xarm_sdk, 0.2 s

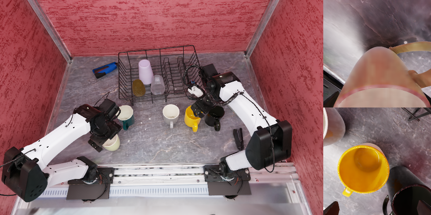R 258 -210 151, 15 9 -98, 64 -77 2, 94. L 139 219 90, 0 0 -100, 78 -63 0, 93. Camera -159 -29 889, 50 1 -87, -2 -100 -2
right.set_servo_cartesian([257.7, -210.3, 151.2, 178.6, -10.1, 40.2])
right.set_gripper_position(848)
left.set_servo_cartesian([139.0, 219.3, 89.7, -180.0, 0.0, 51.0])
left.set_gripper_position(841)

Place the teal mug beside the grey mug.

right.set_servo_cartesian([228.4, -234.9, 181.5, 179.8, -9.9, 42.1])
left.set_servo_cartesian([144.8, 221.4, 89.7, -180.7, -0.2, 49.8])
left.set_gripper_position(839)
